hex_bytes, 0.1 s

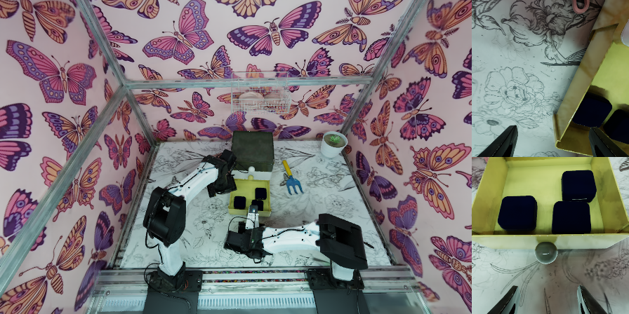R 49 836 304, 2 69 72, 100 5 -7, 57. L -73 792 438, 3 99 13, 96 -6 27, 68. Camera 898, -1 78 63, 100 2 0

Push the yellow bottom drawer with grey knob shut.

82C7E78627F28057F96508997B580F8067F97904A9
